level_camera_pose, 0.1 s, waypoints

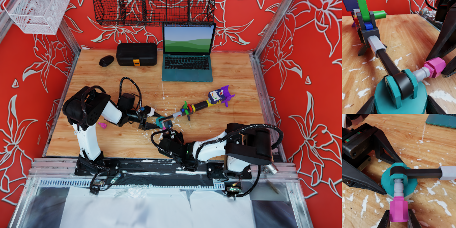R -17 821 327, -35 49 80, 92 2 39, 20. L -61 840 389, 96 27 -12, -13 1 -99, 61. Camera 869, 1 89 46, 100 -1 0
R496705332465549580592502539020 L485710347596527488487501401061

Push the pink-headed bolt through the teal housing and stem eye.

R496705332464549579592503539008 L485710347596526489488501401051
